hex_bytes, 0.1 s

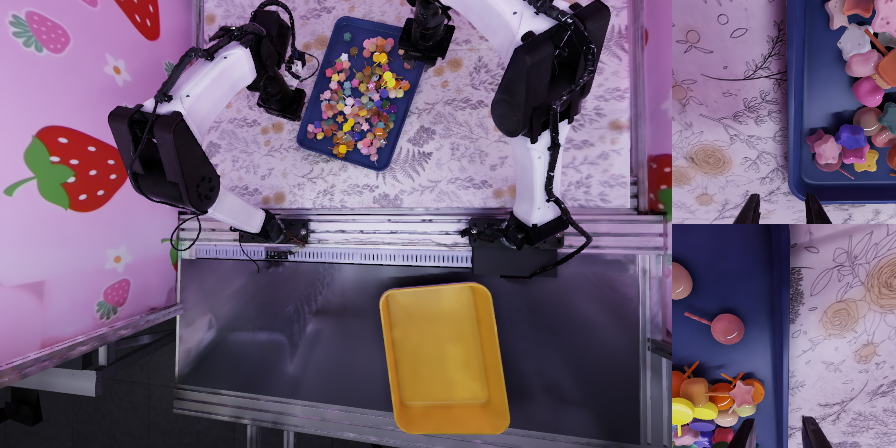R 91 632 392, 1 100 -3, 94 -2 -33, 26. L -224 632 294, -1 100 -3, 94 0 -35, 26. Camera 701, -17 98 2, 98 17 0

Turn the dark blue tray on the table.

81A809846800800800BB783C80C846800800800BC6
